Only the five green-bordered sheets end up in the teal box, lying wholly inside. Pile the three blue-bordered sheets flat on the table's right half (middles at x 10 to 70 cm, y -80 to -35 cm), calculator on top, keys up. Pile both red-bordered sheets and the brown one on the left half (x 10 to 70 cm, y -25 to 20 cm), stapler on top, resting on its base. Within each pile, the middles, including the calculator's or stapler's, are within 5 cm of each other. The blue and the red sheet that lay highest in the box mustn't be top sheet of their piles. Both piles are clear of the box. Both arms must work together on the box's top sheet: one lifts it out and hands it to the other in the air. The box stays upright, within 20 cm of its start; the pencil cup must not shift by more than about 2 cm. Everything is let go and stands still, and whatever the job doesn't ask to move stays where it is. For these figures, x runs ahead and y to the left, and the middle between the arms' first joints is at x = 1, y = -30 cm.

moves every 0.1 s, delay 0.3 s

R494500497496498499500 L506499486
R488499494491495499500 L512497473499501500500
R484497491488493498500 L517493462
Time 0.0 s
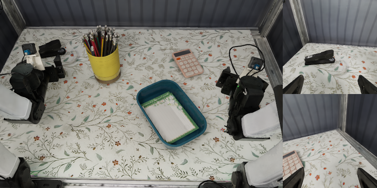C555 R583644374530523593594509467089 L411640391489513599599498512090

R484496494491494498500 L512487471
R483502494488493498500 L515490476500499500495
R482506494485493497500 L520498476496499500495
R480501492485492497500 L528501471494500500500
R484497495489493497500 L519502477495499500500
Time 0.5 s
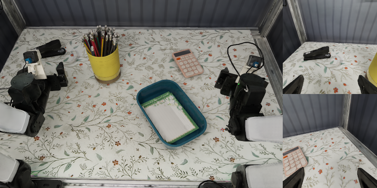C555 R580642372526530592595506471089 L417638381492513599600499508089

R484500493487493497500 L516505477493497500500
R483503491486493497500 L518508476491497500500
R480499490485492497500 L525506471491498500500
R484496493489494498500 L516507476493497501500
R485497492488494497500 L513510477492496502493
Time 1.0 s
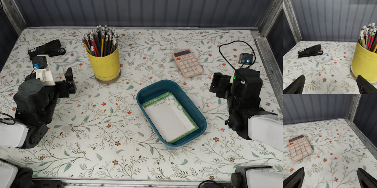C555 R573644370519544588598500479089 L429636372497515599600498503085

R484499490487493497500 L514510476492496502493
R481496489487492497500 L522505472492497502500
R485494491490494498500 L515500479495496501500
R485495491490494498500 L514497480495495501500
R485496490489493498500 L515497479495495501500
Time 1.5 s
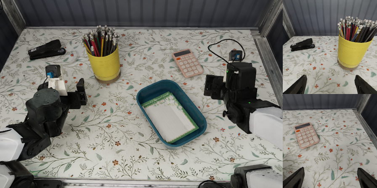C555 R567644367513558581599495488089 L442637361503522597600498497079

R482494489488492498500 L523494474495496501500
R485494492490494498500 L515494480497495501500
R484497491489493498500 L512496480497494501492
R484500489487493498500 L513499479496494502492
R481500488486492498500 L521497475496496502500
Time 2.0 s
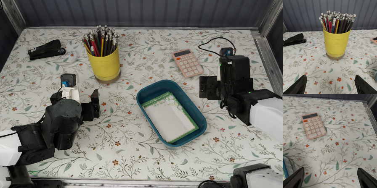C555 R560643364508568573600492497089 L455636351508528596600498492079

R485498490489494498500 L514496481497496502500
R484499489488494498500 L511497481497495502500
R482500487487494498500 L512497478497495503500
R478499486486493498500 L521494474497497503500
R483499488489495499500 L513494480499497502500
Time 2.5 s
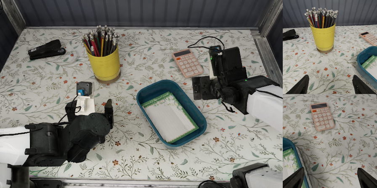C555 R554643362504578563599490507089 L466635342511534594599497490072

R484500487489495499500 L509495481499496503493
R483501486488495498500 L511495480499496503493
R478500485486494498500 L521492476499498503500
R483499488489495499500 L514492482500498503500
R484500487488496499500 L510492482500498504500
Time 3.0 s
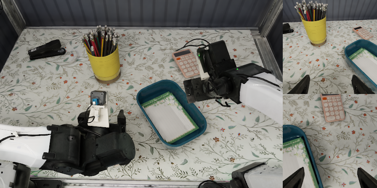C555 R547644358501586551598489517089 L477635332512540591599496489067

R484501485487495498500 L513492481500499504500
R478501484486494498500 L521492477499500504500
R483500486489495498500 L515493481500500504500
R484501485488495498500 L514494482499500505493
R484500484487495498500 L515495480498500506493
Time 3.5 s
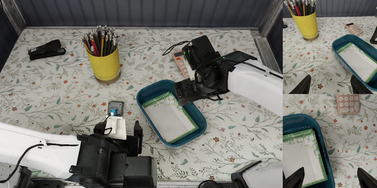C555 R539646355499593538596490527089 L489634323515543589599493487065

R480501484485494498500 L523494475497501505500
R484500485488495498500 L516495480498501506500
R485501484487495498500 L514496482498501506500
R486500483488495498500 L513495483499501507500
R484500484488495498500 L516495482499501507500
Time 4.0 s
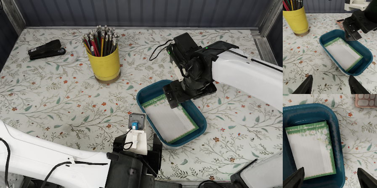C555 R531647352498597524593493536089 L501632312518547586598491484059

R486500485489495498500 L513496483499502507500
R490500487490497498500 L506497488500501507500
R491499487490497498500 L498497495501500507500
R490499487490497498500 L494497499502500507500
R490499487491496498500 L492498502502500507500
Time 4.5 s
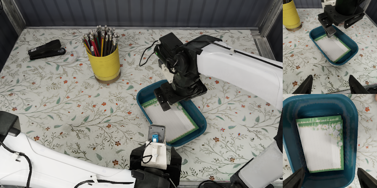C555 R525648348498599512590496543089 L511632304521551584598490482059

R491499488491496498500 L492497502503500507500
R493499488492497498500 L492497502503500507500
R493499489492497498500 L492497502503500507500
R492499488492496498500 L494497502503500506500
R494499489493497498500 L496497502502500504500
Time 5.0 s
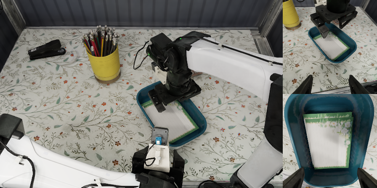C555 R521649346499600503589499546089 L511632303520552583598490482059

R497498491494498498500 L497498501502500502500
R499497492496498498500 L498498501
R500497494497499498500
R500497494497499498500 L500498501
R500497495497499499500
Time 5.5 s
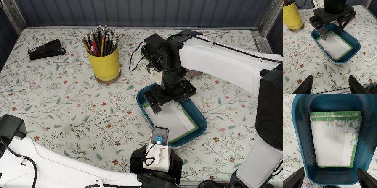C555 R518650345500600498588501548089 L510632303517552584598496482059

R500498495
R501499496
R501500498
hold
hold
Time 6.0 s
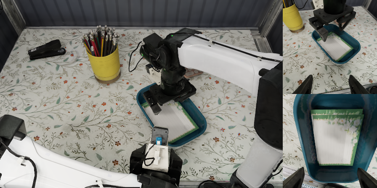C555 R518649344500600496587502549089 L510631304517551584598496482059

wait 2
R503514506
R507528510500499500500
R510537512
R508540510
R503535509
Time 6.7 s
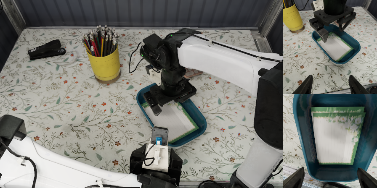C555 R518650343501600495587502550089 L510631304517551584598496482059

R500529507503499502500
R499525506503499501500
R500521505
R501518504
R502514503
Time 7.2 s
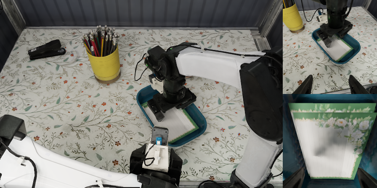C555 R521663345502600493586502550089 L510631304517551584598496482059

R503512502
R503511502
R504511500
R505511500
R506512498
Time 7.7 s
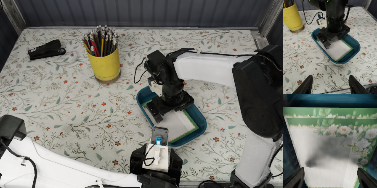C555 R520667346501600494586502551089 L510631304518551584598496482059

R507512497499501498500
R507510497
R506508499
R505507499
R505507499
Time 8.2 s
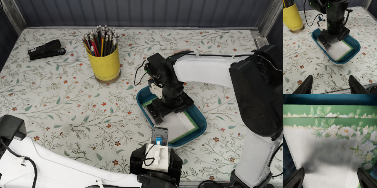C555 R520670346501600494586502551089 L510631304518551584598496482059

R505507498
R506507499
R505506498
R504506497
R504505497
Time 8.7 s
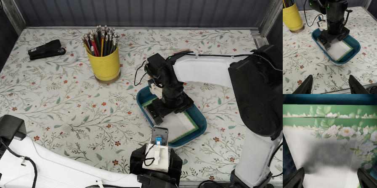C555 R520670346501600494586502551089 L510631304518551584598496482059

R504504497
R504504497
R504504497
R503504497
R503504497
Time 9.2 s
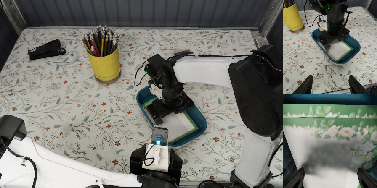C555 R520671346501600495586502551089 L510631304518551584598496482059

R504504497
R504504497
R503504497
R503503497
R504504497
R499504503501500501500
R493505510504500502500
R488503517506500504500
R484502524508500505500
R484502525506500504500
R485503523505500503500
R488503519503500502488
R490503516502500501488
R491504515502500501477
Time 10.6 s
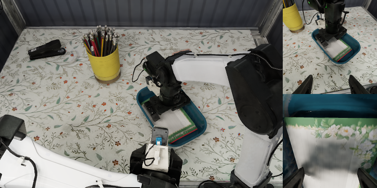C555 R517671351498600499586502551089 L510631304518551584598496482059

R492504515502500501483
R498507505499500500476
R504510495495500498484
R506510489493500497476
R508510484491500496484
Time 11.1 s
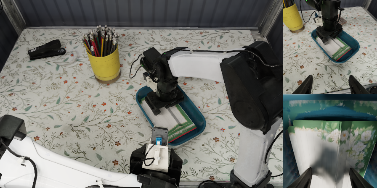C555 R515670354499600500586501551059 L510631304518551584598496482059

R507509483491500496476
R506508485492500497484
R505507485492500497480
R504506486493499498488
R504506486493499498488
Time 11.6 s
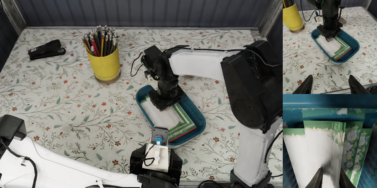C555 R517669355500600501587500550022 L510631304518551584598496482059

R505507487494500497494
R505506487494500497495
R506505487494500497495
R505485488494499497495
R503465490495499498495
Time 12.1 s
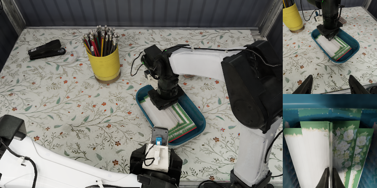C555 R516669355499600500587501550006 L510631304518551584598496482059

R503445490495499498495
R499428495
R500441495
R502459491
R504477488
R502484491
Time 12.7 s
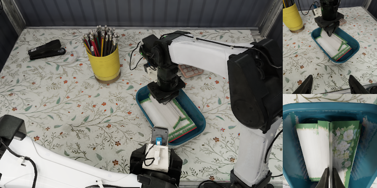C555 R516657355502600496587500550006 L510631304518551584598496482059

R499484495
R497484497502500503495
R497484498502500503495
R496486500503500503495
R497492501
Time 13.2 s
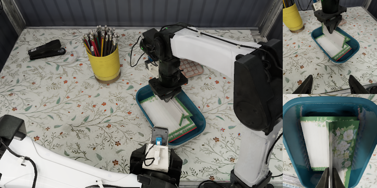C555 R518653353504600493587500550006 L510631304518551584598496482059

hold
R500502500
R500502501
R500502501
R500502500
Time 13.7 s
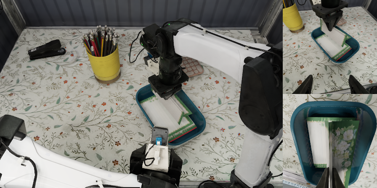C555 R517649352501600495586502551006 L510631304518551584598496482059

R500502501
R500502501
R500502501
R500502500
R500502500
R502491498499504500495
R504480496499507500495
R504480496500514500495
R505485495500520500495
R506491493499524500495
R506492494500525500495
R506493494500526500495
R506494494500527500495
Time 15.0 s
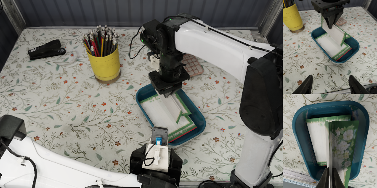C555 R517645352500600495592501539006 L510631304518551584598496482059

R507495492500527500495
R508497491499527499495
R508498492499525499495 L505502514
R507497493500522500495 L510504528
R507498493500520500495 L514505540
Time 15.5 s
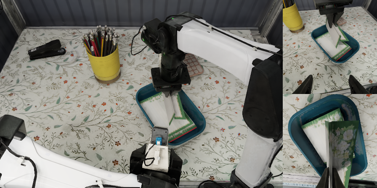C555 R519644351499600496600501509006 L510631304518551584598496482059

R506498494500514500495 L517506546
R505497497500509500495 L520507544
R504498498500505499495 L521507538500503500500
R504499498 L519510534500504499500
R504499498 L517511529500504499500
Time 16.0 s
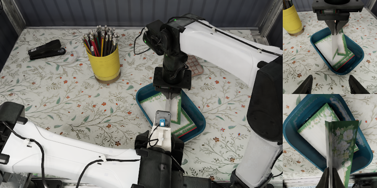C555 R520644349498600495599502485006 L512633316515551585599497484059

R504499498 L514513524499503499500
R504499498 L513507515499503498500
R504499498 L512507513499502498500
R504499499 L510510512
R503499500 L508511513
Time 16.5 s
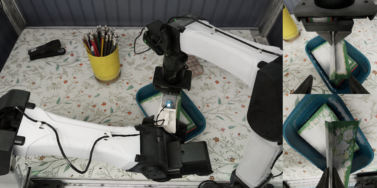C555 R521644349498600495598501482006 L515636328515551585599498483059

L506512513
L506513511
L507513510
L507513510
L507513510
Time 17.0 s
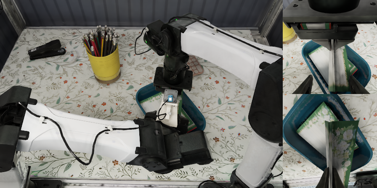C555 R521643348498600495598501482006 L517637332517551584598497482059

L506513508
L505513506
L505513504499501501460
L505513503499501501460
L504513503499501501460
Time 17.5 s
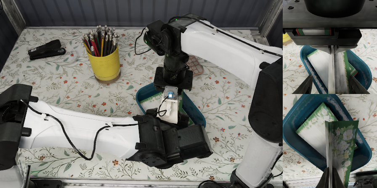C555 R521643348499600495598501482006 L518638334518551584598496482059

L504512503499500501480
L503511503500500501494
L501511503
R498500498 L500510502
R498500498 L498509500498500502500
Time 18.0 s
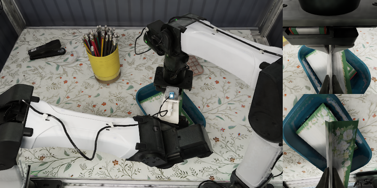C555 R522643349499600496598500482006 L519638334519550584598495481004

R497500497 L497509499498500503497
R497500497 L498508499498500503497
R498500497 L498508499498500502497
R498500496 L499507499
R499500496 L499506499
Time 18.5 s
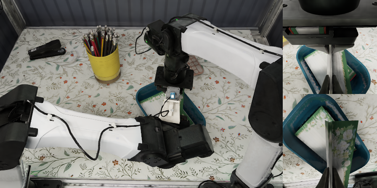C555 R522643350500600497598499482006 L519639335519549585598495481004

R499499496 L499506499
R499499496 L499505499
R499499496 L499505499
R499499496 L499505499
R499499496 L499505499
R499499496 L499505499
R499499496 L499505499
R499499496 L499505499
R499499496 L499505499
R499499496499500501527 L499505499
R499499496499500501527 L499505499
R500499499500500500520 L499503499
R501500512506499499500 L502487499502500497497
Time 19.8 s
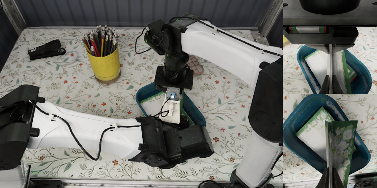C555 R522643349499600497598500482008 L519639335518549585598495482004

R502501518509499498500 L505478500504500494497
R502501518509499498500 L505478500505500494497
R503486520508500498540 L505478501505500494497
R504471520506500498540 L504480501504499495497
R504460518504499499539 L503485501504499496497
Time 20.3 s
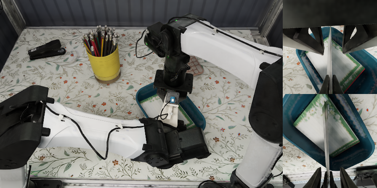C555 R521643345496599489598502481031 L518647335515555582598501481004

R507472509499499497518 L503491501502500498497
R510493500495499494510 L490496492
R510509495493499492500 L477498483
R508514496493499493500 L464500476
R506512499495499494500 L471503482
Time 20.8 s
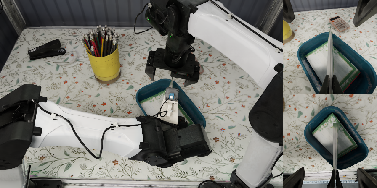C555 R519628352492600502598509481089 L518642336517552584598497482004

R504511500496499495500 L467507494
R503510501497499496500 L461510503500499503497
R503508502498499497500 L451512505499500504497
R502505501 L463507506
R502507499500495499500 L466504507
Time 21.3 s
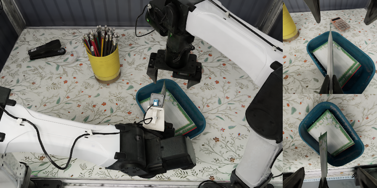C555 R521629351496600497598504481089 L508639329520550584598494480004

R501511498500491499500 L465507507499502502497
R501515497499487500500 L456512507498502504497
R500511498500489501500 L466510506498502503497
R498509499502488502500 L470509504497503502497
R497509498502487502500 L468512504497504503497
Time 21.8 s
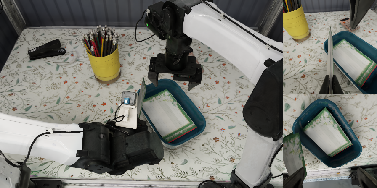C555 R522633350499600494599500487089 L492638332520549585598495480004

R498510498502485502500 L459514504496504504497
R499505499503488503500 L469512503497503504497
R499505499503488503500 L471512502496504503497
R498505498503487504500 L469514503496505504497
R498506498503485504500 L459516504496504504497
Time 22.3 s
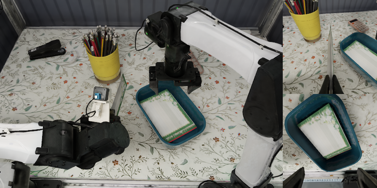C555 R522639350501600492600499502089 L476637335520548585598494480004

R498503498504488504500 L471513502496505504497
R497503498504488504500 L473513501496506504497
R497503498504487504500 L471515501495507506497
R497505497503485504500 L462516502495506506497
R496504498503488504500 L473515500495507505497
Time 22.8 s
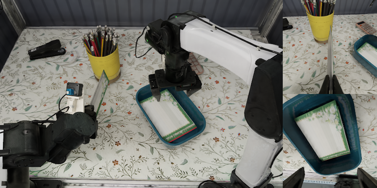C555 R522644349502600491599499517089 L461637337521547586598492481004

R496504498503487504500 L475518498494508507497
R495505498503486504500 L473521498493510508497
R496506497503484504500 L465521499493509507497
R496503497503487504500 L477519497494510506497
R495508497504489504500 L484519496493513505497
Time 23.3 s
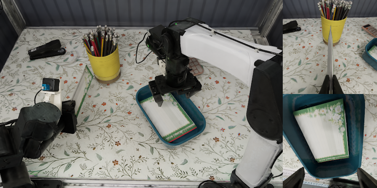C555 R522648348503600491595500531089 L446636340520545587598491482004

R495512498504490504500 L484522496492516505497
R495518497503490504500 L473518499493513503497
R494513499503492504500 L488516497494516502497
R493506501504495504500 L498515497494521500497
R493500502504497504500 L498512499496522499497
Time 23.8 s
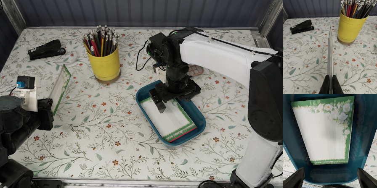C555 R523653346504600491590501544089 L427637343513546588599495488004

R494498500503498503500 L485509502497518498497
R495497498502499503500 L494505503499518497497
R495497497502499503500 L502497505502520497497
R496497497501499503500 L503489506506519498497
R496497498501499503500 L497487507507515498497
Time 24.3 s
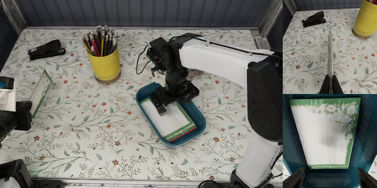C555 R522656347503600493588501548089 L411642343510554583599497490004

R497496499 L496489507506513498497
R497498499 L500490507506512498497
R499499499 L500489507507511499497
R499500499 L500489506507509499497
L499489506506508498497
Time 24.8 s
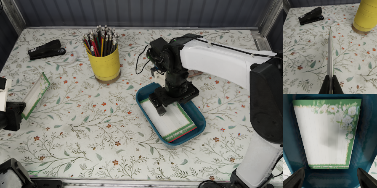C555 R522656347502600495587501549089 L406643344519556581598495481004

L499490506506507498497
L498490506506507497497
L501492505505507497497
L503491505505506497497
L506491505505506497497
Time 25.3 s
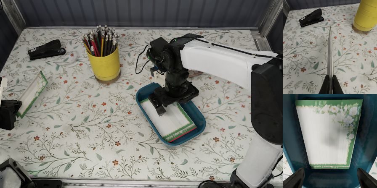C555 R521656346501600495587502549089 L403643344521556580597496477004

L506491504505505497497
L506491504505505497497
L506492504505505497497
L505493504505505497497
L504495503504504497497
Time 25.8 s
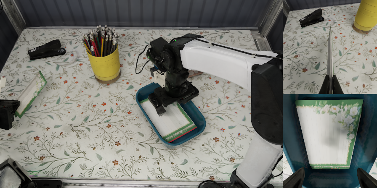C555 R521656346501600494587502549089 L402643345522555580597497476004

L503496502503502498497
L502497501
L501498500
hold
hold
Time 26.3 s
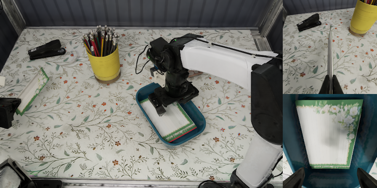C555 R521656346501600494587502549089 L404641346527551582596495472004

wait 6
L500502499
R498514501 L500502499
R496525503 L500502499
R496527503 L500502499
R494528505 L500502500
R494526505 L500502500
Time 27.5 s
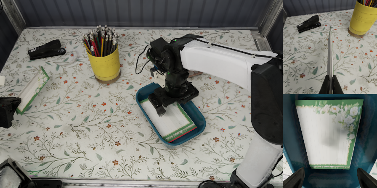C555 R521657346501600495587502549089 L404640346527551582596495472004

R494525505 L500502500
R495523504 L500502500
R495520503
R496515502
R497513501
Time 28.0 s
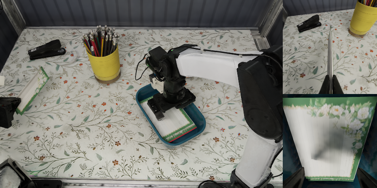C555 R521665347501600495587502549089 L404640346527551582596495472004

R498512500
R499513499
R499513498
R500514497498500498500
R501515495497500497500
